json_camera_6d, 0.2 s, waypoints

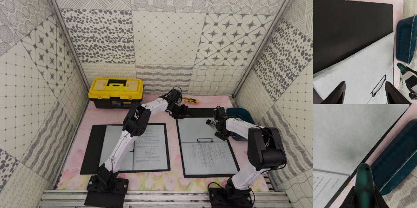R 428 185 966, 48 37 79, 57 -82 4, 26. L 198 81 1049, 71 44 56, 70 -32 -63, 62. Camera 902, 3 -67 -75
{"right": {"position": [0.428, 0.185, 0.966], "rotation": [-0.666, -0.430, 0.610, 0.567, -0.823, 0.040], "gripper": 0.026}, "left": {"position": [0.198, 0.081, 1.049], "rotation": [0.096, -0.840, 0.534, 0.702, -0.323, -0.634], "gripper": 0.062}}

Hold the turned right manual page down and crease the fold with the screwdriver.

{"right": {"position": [0.431, 0.201, 0.972], "rotation": [-0.655, -0.406, 0.637, 0.553, -0.833, 0.038], "gripper": 0.000}, "left": {"position": [0.193, 0.105, 1.069], "rotation": [0.097, -0.816, 0.570, 0.714, -0.342, -0.610], "gripper": 0.062}}
